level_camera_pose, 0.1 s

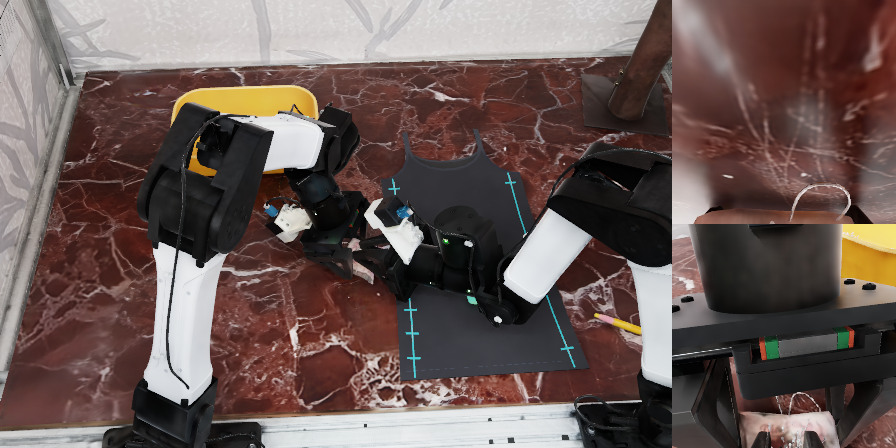R 44 844 596, -81 35 47, 50 0 87, 19. L 26 869 607, 36 92 -13, 35 0 94, 60. Camera 883, 0 79 61, 100 0 0
R511711399419535547550500587019 L507717402536592487535500594060

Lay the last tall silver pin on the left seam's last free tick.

R508712400419535548551501586019 L506717401535593486535501594042
